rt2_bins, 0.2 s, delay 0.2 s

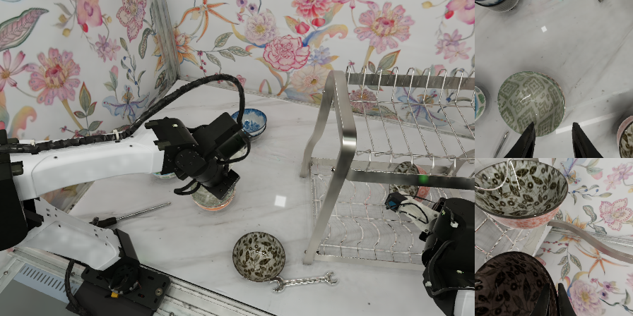R 336 -323 154, 90 -30 -32, 33 -3 94, 9. L 247 159 141, 45 -5 -89, -36 -92 -13, 38. Camera -130 -29 717, 60 24 -76, 34 -94 -2

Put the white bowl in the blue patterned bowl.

0 128 128 128 128 128 128 255 128 128 128 128 128 128 151
